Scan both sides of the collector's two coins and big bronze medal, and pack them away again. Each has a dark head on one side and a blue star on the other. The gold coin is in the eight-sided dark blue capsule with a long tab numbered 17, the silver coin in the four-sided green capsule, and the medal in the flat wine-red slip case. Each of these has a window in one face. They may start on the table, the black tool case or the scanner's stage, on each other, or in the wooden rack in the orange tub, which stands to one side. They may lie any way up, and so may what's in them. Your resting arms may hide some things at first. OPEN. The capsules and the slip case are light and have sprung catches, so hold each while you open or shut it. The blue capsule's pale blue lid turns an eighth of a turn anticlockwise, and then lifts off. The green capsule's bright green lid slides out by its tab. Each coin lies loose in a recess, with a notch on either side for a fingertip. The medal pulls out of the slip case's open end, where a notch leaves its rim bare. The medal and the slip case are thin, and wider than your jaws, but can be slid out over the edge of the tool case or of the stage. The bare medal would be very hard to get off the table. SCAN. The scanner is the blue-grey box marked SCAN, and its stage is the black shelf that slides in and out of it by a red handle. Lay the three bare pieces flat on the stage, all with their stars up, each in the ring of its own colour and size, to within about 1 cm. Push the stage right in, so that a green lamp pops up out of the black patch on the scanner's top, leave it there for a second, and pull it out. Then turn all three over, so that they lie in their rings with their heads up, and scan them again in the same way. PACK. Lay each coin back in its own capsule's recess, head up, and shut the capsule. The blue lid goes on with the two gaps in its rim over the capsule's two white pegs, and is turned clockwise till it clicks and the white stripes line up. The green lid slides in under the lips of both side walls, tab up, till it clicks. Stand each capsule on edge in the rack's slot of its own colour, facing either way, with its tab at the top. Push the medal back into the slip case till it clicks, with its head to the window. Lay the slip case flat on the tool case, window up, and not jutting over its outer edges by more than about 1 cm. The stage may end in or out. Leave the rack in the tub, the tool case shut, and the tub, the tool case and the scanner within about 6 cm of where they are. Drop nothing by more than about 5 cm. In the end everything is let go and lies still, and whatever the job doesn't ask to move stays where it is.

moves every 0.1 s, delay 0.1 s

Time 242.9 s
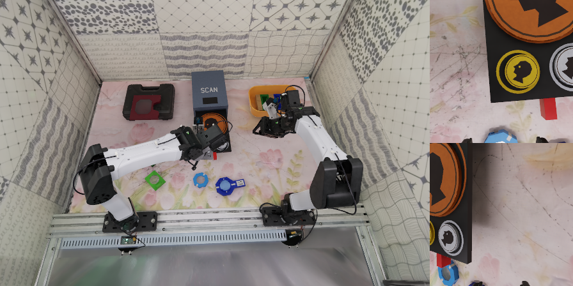C560 R547698371453583529588545514024 L493698355500587550600498502047

R526495478507497481500 L532507502503493501500
R528496476508497479500 L525516503503493502500
R523497481506498483500 L514515503503494502500
R523496482506498483500 L507508502503496502500
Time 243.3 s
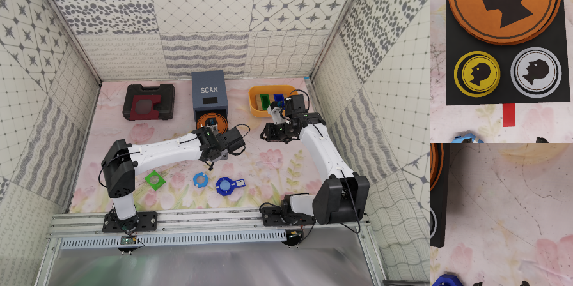C560 R553696366467587535594528520024 L501703356497587550600500507047

R522497484506498484500 L503497502504497500500
R522498482506499484500 L502493502504498500500
R516497486505499489500 L502494502503499500500
R514496490504499490500 L502494502503499500500
